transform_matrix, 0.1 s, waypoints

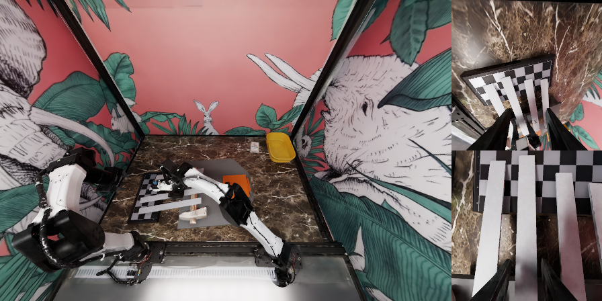R 244 202 80, -8 42 -90, 99 13 -2, 40. L 249 415 178, 27 -15 -95, 96 -1 28, 49. Camera -43 -67 796, 64 1 -77, 3 -100 1
right matrix: -0.111 0.991 -0.075 0.244 0.897 0.133 0.421 0.202 0.427 -0.021 -0.904 0.080; gripper: 0.040
left matrix: 0.047 0.961 0.271 0.249 0.989 -0.006 -0.149 0.415 -0.142 0.275 -0.951 0.178; gripper: 0.049

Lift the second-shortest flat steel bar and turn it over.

right matrix: -0.113 0.992 -0.060 0.248 0.903 0.127 0.410 0.181 0.414 -0.008 -0.910 0.116; gripper: 0.039
left matrix: 0.051 0.960 0.276 0.253 0.989 -0.010 -0.148 0.404 -0.139 0.281 -0.950 0.176; gripper: 0.050
